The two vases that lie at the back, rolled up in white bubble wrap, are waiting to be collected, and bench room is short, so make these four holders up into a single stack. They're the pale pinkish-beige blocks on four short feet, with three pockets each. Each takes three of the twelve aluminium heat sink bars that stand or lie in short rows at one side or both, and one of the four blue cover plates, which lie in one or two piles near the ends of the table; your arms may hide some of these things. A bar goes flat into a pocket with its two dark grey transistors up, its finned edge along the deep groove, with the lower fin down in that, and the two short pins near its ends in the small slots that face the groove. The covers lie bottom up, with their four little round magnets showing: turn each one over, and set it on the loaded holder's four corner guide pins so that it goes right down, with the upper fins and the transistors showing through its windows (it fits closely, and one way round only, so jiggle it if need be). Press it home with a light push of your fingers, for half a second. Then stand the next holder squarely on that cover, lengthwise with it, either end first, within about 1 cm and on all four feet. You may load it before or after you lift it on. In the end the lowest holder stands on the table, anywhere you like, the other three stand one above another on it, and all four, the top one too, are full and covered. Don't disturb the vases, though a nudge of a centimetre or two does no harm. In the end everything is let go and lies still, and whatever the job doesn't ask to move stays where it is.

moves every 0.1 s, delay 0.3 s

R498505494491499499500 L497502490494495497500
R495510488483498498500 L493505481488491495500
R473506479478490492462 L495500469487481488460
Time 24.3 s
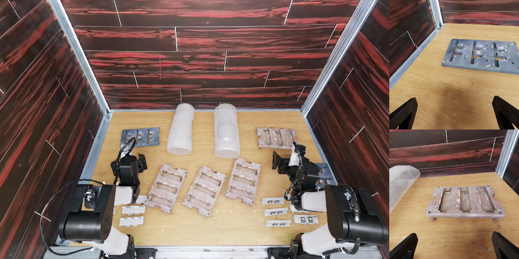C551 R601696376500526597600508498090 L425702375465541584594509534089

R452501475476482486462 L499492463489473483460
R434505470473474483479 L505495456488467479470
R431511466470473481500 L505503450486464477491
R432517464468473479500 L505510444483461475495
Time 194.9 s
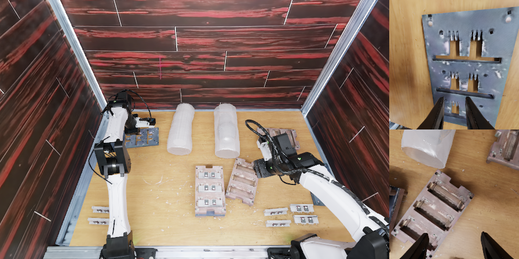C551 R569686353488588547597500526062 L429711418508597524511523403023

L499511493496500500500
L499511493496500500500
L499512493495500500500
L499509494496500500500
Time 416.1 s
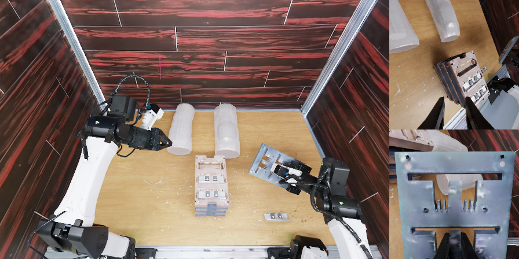C551 R574667342448546572539438568012 L480644352567569527573444461023

R442423492551472501490 L520480497489507476500
R441421490552472503490 L520479499490507476500
R442417487555473508490 L521477503492506476500
R443409483559474512490 L521477505493506476500
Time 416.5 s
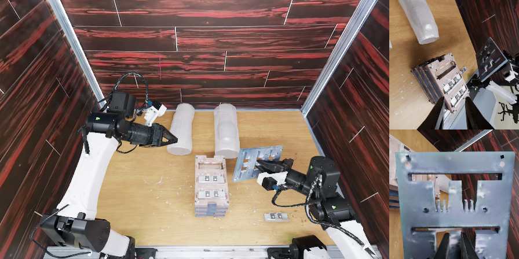C551 R553654339424525560514416552012 L486638351581556518558429461023

R446417478561475517490 L524481504493506478500
R449429474562475521490 L525488503492505480500
R450448474557476522490 L528496497493505486500
R451467476552476521490 L529499492496503490500
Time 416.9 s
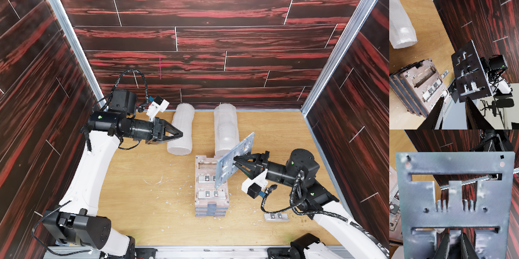C551 R532646338407509536500403525012 L491632352591539513540417462023

R456480482540481517490 L525500488498503493500
R464481488531485515490 L520503487498503496500
R483463490525493516490 L510503494499501498500
R496453492522498517490 L505504500
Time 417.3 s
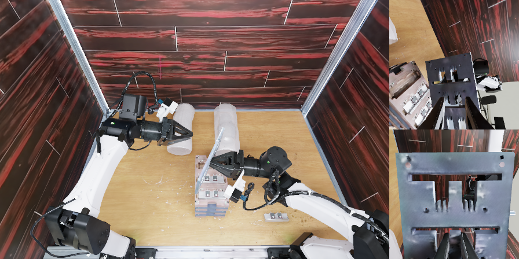C551 R511646334400493506507401491012 L500633351596529506529410467023

R506454492517501515490 L501505502
R506458494514502513490 L500504501
R505462495511502512490 L500505500
R505463497511503512490 L500505500
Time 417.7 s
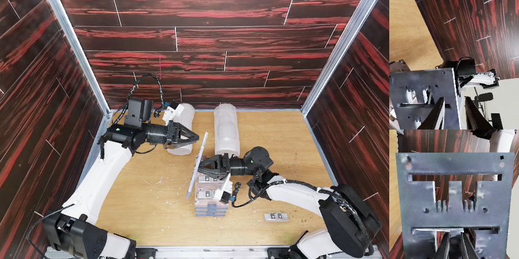C551 R503649332401489492512403480012 L504632348596526504526409467023

R505466497509503511490 L500504499
R505472497507503509490 L500502499
R505479498504503507490
R503488499502502504490
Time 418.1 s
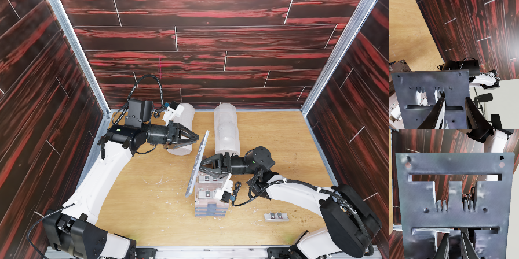C551 R503645332401486491516405474012 L504633348596526504526409468023

R501496501
R499502502
R499503502
R499503501
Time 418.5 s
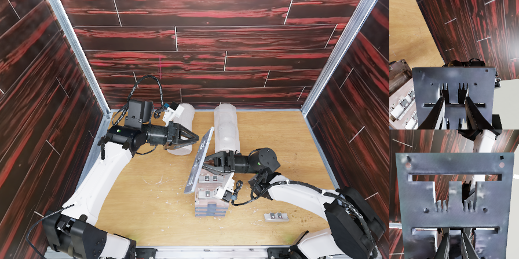C551 R504639331403479492523408468012 L504633348596526504526409468023

R499503501
R499503501
R499503501
R499503501
R499503501
R499503501
R499503501
R499502501
R499502501
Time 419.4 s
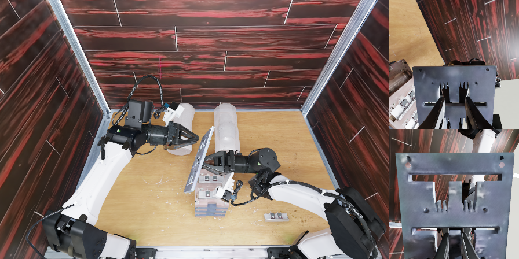C551 R504638331403479493523408468012 L504633348596526504526409468023

hold
R500502500
R500502500
R500502500
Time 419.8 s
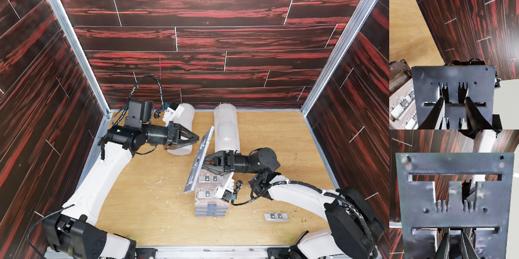C551 R504639331402479493522408469012 L504633348596526504526409468023

hold
R500502500
L502502498
L504504497
L505505496
L504502498
L504499499
L506498500
L506499500
